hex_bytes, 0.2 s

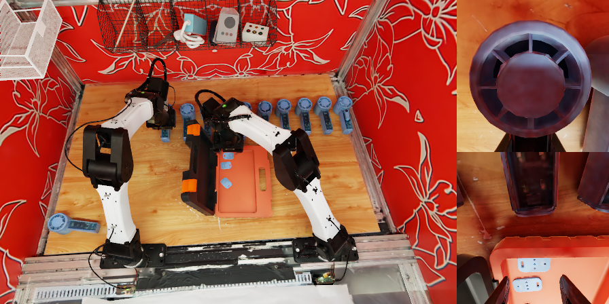R -1 841 446, 0 100 0, 100 0 0, 50. L -244 845 563, -3 96 29, 100 2 4, 30. Camera 888, 0 88 47, 100 0 0

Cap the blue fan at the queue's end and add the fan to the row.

8008008008008008007C17D28158708048087FCFFF
